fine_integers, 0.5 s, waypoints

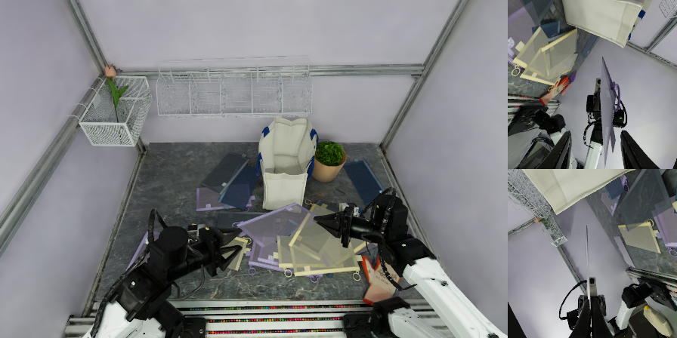R 238 -124 241, 41 87 -28, -52 -3 -85, 3. L 166 106 272, 49 -81 -34, 53 -4 85, 47. Camera -109 70 900, 63 -2 -78, -2 -100 0
23832,-12443,24114,-16620,8229,277,321,16551,10626,27165,16842,9127,619,4707

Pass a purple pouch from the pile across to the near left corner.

24949,-12657,24510,-16463,8277,-377,0,16110,10380,29379,16203,8357,707,4832
